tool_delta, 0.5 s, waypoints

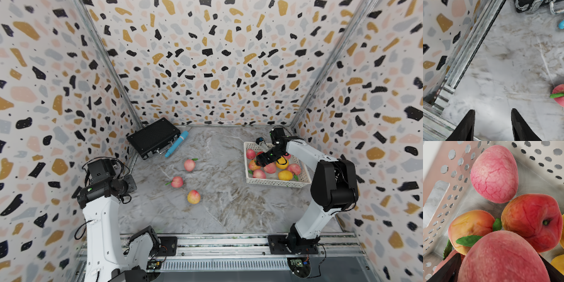R 309 712 450, -19 96 21, 87 6 49, 80. L -359 615 253, -25 87 42, 86 -1 51, 40. Camera 790, 1 77 64, 100 -2 0

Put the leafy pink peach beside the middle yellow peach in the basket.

R514494440502501498499 L500500500500500500501
